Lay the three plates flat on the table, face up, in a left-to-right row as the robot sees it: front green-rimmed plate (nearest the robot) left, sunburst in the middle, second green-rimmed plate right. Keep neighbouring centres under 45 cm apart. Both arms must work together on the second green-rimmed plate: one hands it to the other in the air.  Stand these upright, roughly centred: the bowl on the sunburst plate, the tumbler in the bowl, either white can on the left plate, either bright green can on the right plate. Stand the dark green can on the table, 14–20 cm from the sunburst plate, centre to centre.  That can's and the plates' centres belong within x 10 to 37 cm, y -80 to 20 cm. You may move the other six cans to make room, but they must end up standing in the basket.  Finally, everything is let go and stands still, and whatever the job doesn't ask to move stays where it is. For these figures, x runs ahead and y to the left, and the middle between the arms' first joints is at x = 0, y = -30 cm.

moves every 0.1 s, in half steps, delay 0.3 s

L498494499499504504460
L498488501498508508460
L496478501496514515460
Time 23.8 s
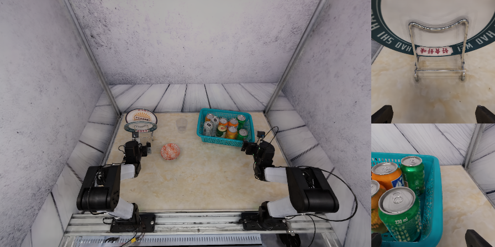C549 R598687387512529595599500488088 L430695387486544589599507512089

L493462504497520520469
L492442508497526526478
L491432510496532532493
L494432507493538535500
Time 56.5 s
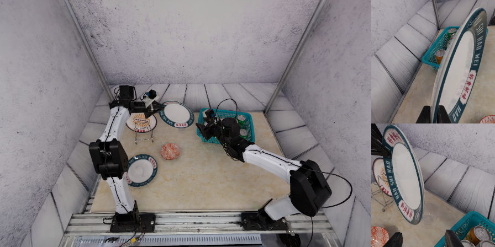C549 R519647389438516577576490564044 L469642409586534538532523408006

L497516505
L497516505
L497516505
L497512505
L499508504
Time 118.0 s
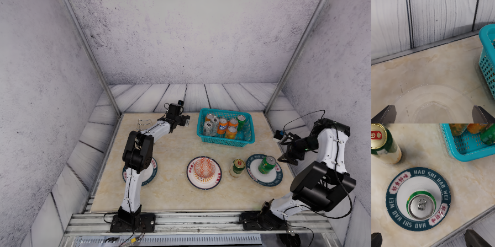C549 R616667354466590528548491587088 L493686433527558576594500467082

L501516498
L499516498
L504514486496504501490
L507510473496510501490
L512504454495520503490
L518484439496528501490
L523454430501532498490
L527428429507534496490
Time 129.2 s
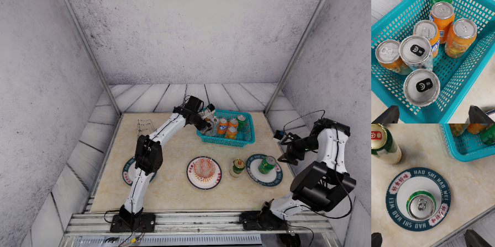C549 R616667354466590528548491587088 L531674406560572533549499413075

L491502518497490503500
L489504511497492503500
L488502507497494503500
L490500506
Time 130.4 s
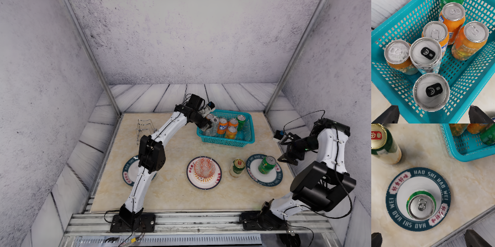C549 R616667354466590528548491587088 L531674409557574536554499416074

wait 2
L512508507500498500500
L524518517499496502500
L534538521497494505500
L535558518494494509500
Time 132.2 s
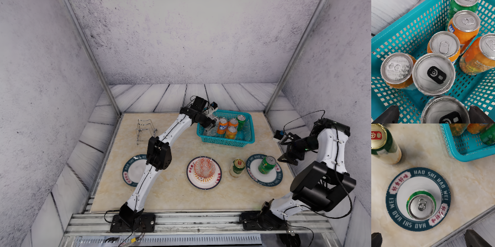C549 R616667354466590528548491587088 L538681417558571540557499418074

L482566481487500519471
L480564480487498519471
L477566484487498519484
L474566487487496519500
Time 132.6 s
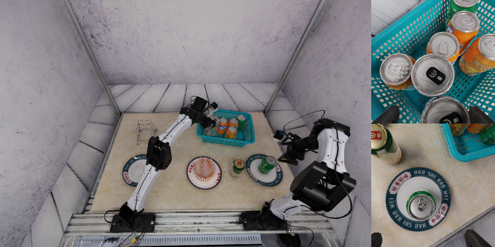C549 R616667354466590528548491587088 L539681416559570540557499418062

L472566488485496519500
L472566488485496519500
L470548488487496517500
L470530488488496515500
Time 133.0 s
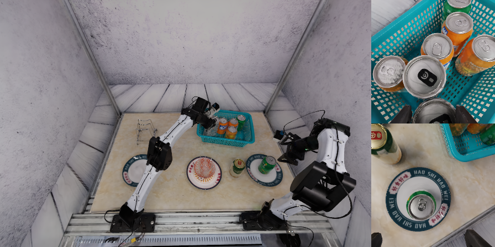C549 R616667354466590528548491587088 L540681415559570539556499417047

L467500485491496512500
L467468485492496508500
L465428484499498498500
L465390482507500489500
L473368485514502479500
L478340482522502473500
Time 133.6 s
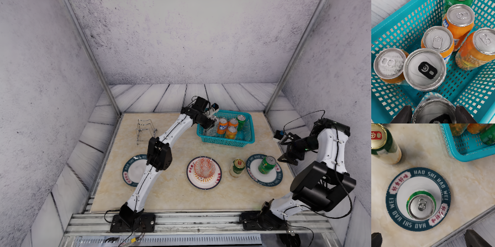C549 R616667354466590528548491587088 L536680413554575537558499418046

L495344488524504471500
L505346495527506468500
L511360499527506468500
L509386498520506472500
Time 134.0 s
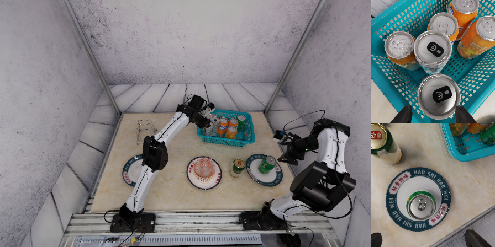C549 R616667354466590528548491587088 L530675410553576537560498420046

L508396500519506474500
L512396503519506476500
L512398501519506476500
L513396499519506476500
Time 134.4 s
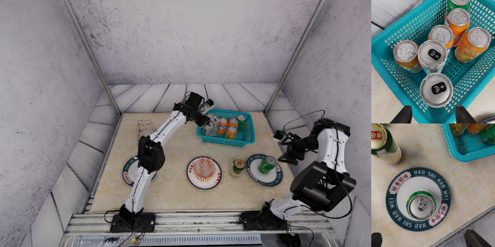C549 R616667354466590528548491587088 L529670410556573539559498419046

L513398499519506476500
L510404501518504480500
L508426500514502485500
L506462502508500492500
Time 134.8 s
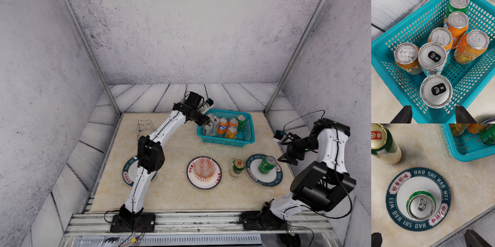C549 R616667354466590528548491587088 L530666410559570540558498419046

L505492503
L503508503
L502512501
L500512500
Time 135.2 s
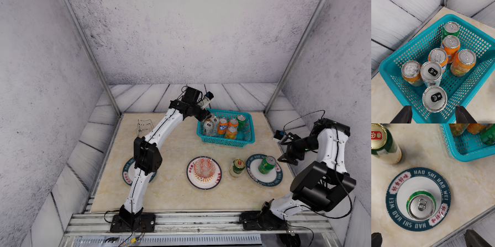C549 R616667354466590528548491587088 L531656410564562544557499418046

L500512500
L502512501
L500512500
L500512500
L499510502
L499510502
L503524503497500505528
L509540506494500507528
L512560509491500510516
L513578512488500513500
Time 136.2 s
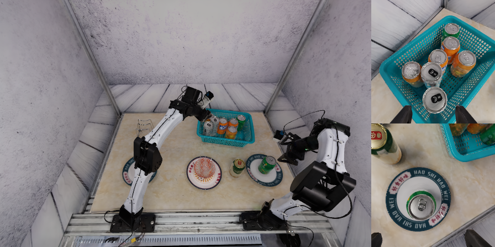C549 R616667354466590528548491587088 L531656410564562545557499418058

L514590510487500517500
L517588507487500517500
L515584504489502518500
L515582504489502518500
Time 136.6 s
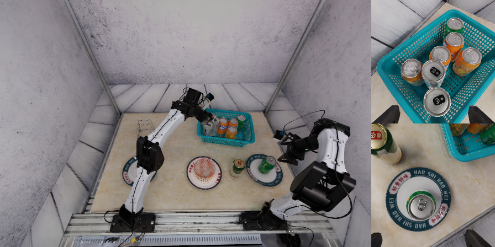C549 R616667354466590528548491587088 L532664413561566543558498419073

L510582503489502518500
L508584502489502518500
L503586497490502516500
L502582494493502512500
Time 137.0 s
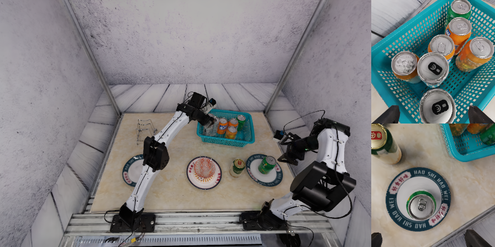C549 R616667354466590528548491587088 L535674415557572540559498419073

L500572494495502511500
L503552497498502508500
L507506504506504502500
L509492505509504498500
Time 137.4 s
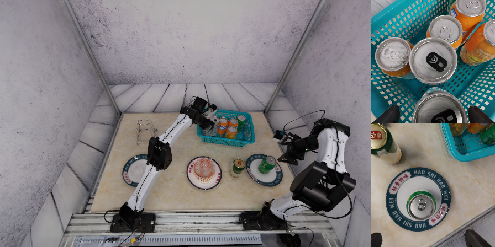C549 R616667354466590528548491587088 L535689414551579534559496419073

L506496502504504499500
L505500497
L505492497
L503492497
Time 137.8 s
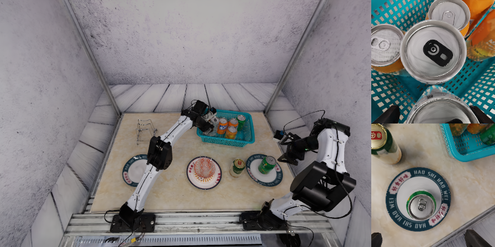C549 R616667354466590528548491587088 L535691414551578535559497419073

L503492497
L503492497
L503492497502502501472
L501492498502500501472
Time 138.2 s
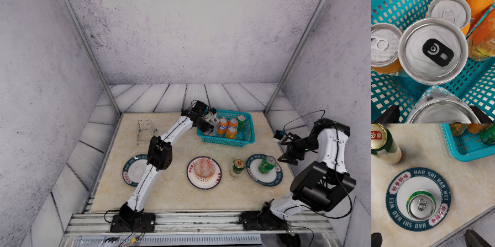C549 R616667354466590528548491587088 L535691415551578535558498419073

L498492499502500501484
L498492501500498500489
L496492501500498500489
L498492501500498500489
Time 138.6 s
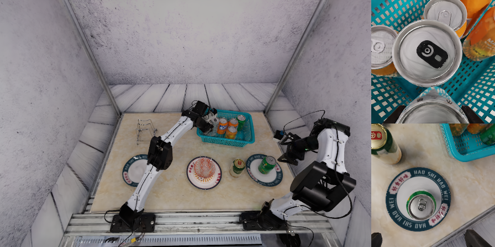C549 R616667354466590528548491587088 L536691414552578535557499418057

L496476499501498498490
L494458498503498497490
L492428498504498493490
L491396495507498489490
L489358495515500483490
L489328493519500474490
L492348498519500474490
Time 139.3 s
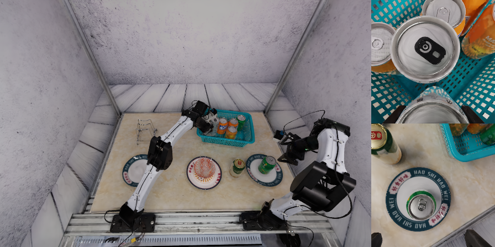C549 R616667354466590528548491587088 L535689412551580533557498418057

L490352497522500471490
L488370497520500470490
L492396500517502474490
L500398508518502472490
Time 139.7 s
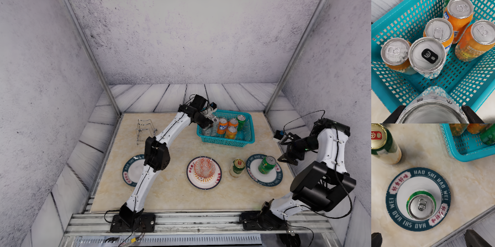C549 R616667354466590528548491587088 L533672410554575538558500418057

L508410515519502474490
L511424513516502477490
L513432512516502479490
L513436512515502481490
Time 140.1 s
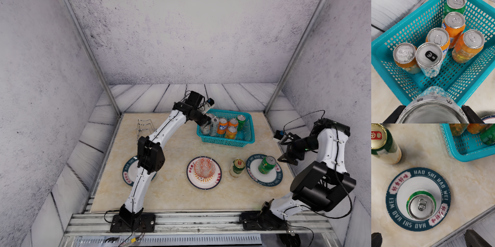C549 R616667354466590528548491587088 L530666409557572540558499419057

L511436511515502481490
L511434511515504481490
L511438511515502481490
L509450513512502485490
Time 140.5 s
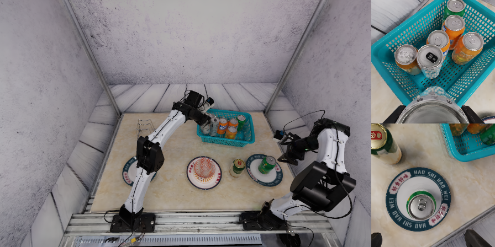C549 R616667354466590528548491587088 L530666409558571540558498419057

L508470510509500490490
L504490507
L503506505
L499510502
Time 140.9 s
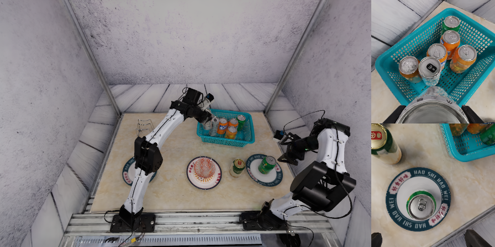C549 R616667354466590528548491587088 L531657410564564543557499418057

L499510502
L499510502
L499510502
L499510502
L499510502
L499510502
L499508502
L499508502
L488504493499502504490
L473498485
L453496473496502507490
L439478463498504508490
L427458454503506505490
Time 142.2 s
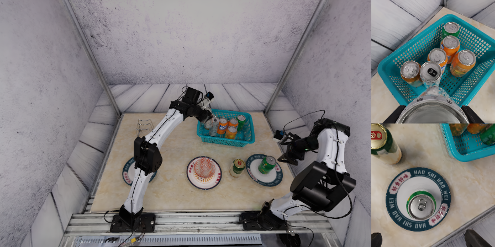C549 R616667354466590528548491587088 L531659410563564543558498418057

L422456444503510505490
L419466437501512504490
L444476452501512504490
L445496450498512506490
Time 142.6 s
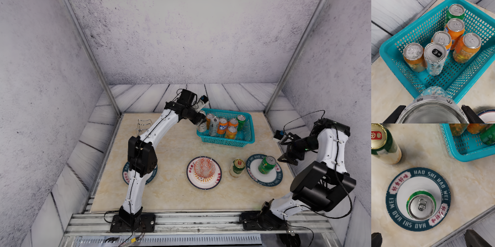C549 R616667354466590528548491587088 L519660405560569541558498419057

L444510448496514507490
L432520438492514508490
L444506452495512505490
L443502450497512503490
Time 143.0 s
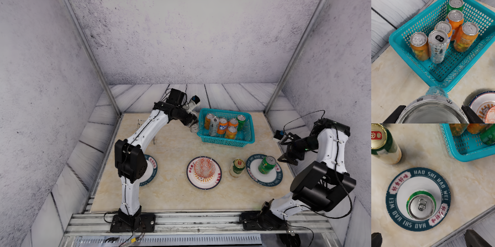C549 R616667354466590528548491587088 L509659400559570539556499417057

L445506444497514503490
L435516433495514505490
L450510445495512503490
L454510448495512503490
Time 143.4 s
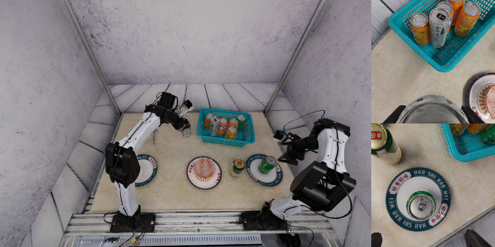C549 R616667354466590528548491587088 L498661395558573537555499416057

L458512447494512500490
L447518436492514500490
L436520431491512502490
L431520426491512502490
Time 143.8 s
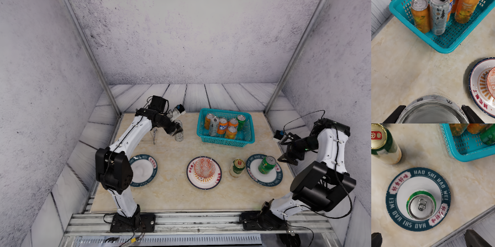C549 R616667354466590528548491587088 L489663390557574536553500415057

L453516436492512500490
L458518433492514500490
L456520430490514497490
L444526423488512497490
